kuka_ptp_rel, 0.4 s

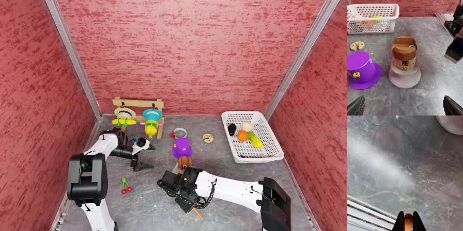R joints 66 108 85 -71 5 23, 152 -6 94, 6 -10 -99, 67 -73 12, 8. L joints 4 107 76 -69 70 101, 322 166 171, 0 -94 -35, -100 0 0, 88. Camera -97 72 888, 69 0 -72, 1 -100 2

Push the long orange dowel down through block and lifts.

R: PTP_REL {A1 1.04, A2 -5.81, A3 -0.86, A4 4.74, A5 10.74, A6 6.61}
R: GRIP(0.0)
